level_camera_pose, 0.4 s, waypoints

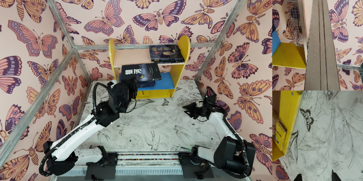R 351 744 428, -43 72 55, 43 69 -58, 35. L -16 412 417, 30 7 95, -4 -100 9, 13. Camera 883, -1 77 64, 100 2 0
R588686357457572555543569442035 L496603354530507595496400509013

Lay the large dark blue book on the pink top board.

R588686357457572554543569442035 L487595365532510594501401510000
